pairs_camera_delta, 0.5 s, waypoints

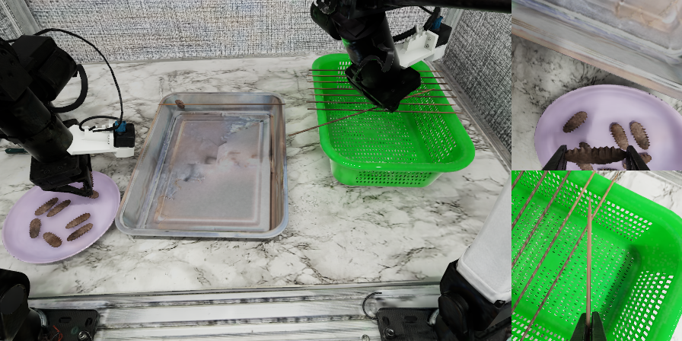R 236 -115 556, 52 40 76, 40 67 -63, 2. L -293 14 546, 6 54 84, 30 79 -53, 45. Camera 500, -2 -66 -75

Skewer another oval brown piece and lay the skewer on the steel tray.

R: position x=-73 y=-8 z=+9 rotation rx=+0.0 ry=-20.8 rz=-23.0 grip=-2 | L: position x=+0 y=-41 z=+7 rotation rx=+13.6 ry=-1.0 rz=+8.0 grip=-1
